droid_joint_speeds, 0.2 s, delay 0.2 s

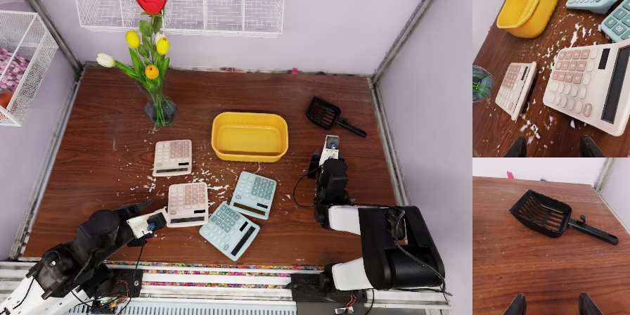R joints 4 91 19 48 16 -3, 378 -321 72, 90 -21 -38, -17 -98 14, 46. L joints -40 17 15 -32 -5 39, 174 176 106, 68 -46 -58, -74 -40 -55, 46. Camera -19 -35 840, 44 -1 -90, 2 -100 2

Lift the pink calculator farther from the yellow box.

[0.00, 0.00, 0.00, 0.00, 0.00, 0.00, 0.50, -0.20, 0.00, -0.04, -0.07, 0.02, 0.06, 0.49]
